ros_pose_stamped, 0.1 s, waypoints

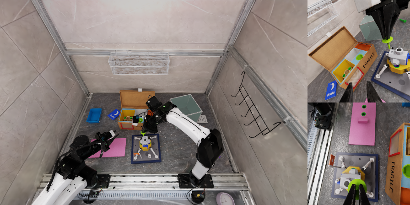R 229 4 219, -12 58 -80, 99 11 -7, 6. L 195 161 242, 71 -65 -27, -70 -59 -40, 20. Camera -131 -48 905, 65 -1 -76, 0 -100 1
right_pose: {position: {x: 0.2293, y: 0.0036, z: 0.2189}, orientation: {x: -0.640, y: -0.702, z: -0.184, w: 0.254}}
right_gripper: {position: 0.0061}
left_pose: {position: {x: 0.1953, y: 0.1614, z: 0.2421}, orientation: {x: 0.662, y: -0.443, z: 0.598, w: 0.094}}
left_gripper: {position: 0.0204}

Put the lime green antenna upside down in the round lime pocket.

right_pose: {position: {x: 0.2394, y: 0.0285, z: 0.2389}, orientation: {x: -0.742, y: -0.543, z: -0.129, w: 0.371}}
right_gripper: {position: 0.0000}
left_pose: {position: {x: 0.1972, y: 0.1454, z: 0.2681}, orientation: {x: 0.591, y: -0.389, z: 0.704, w: 0.068}}
left_gripper: {position: 0.0198}
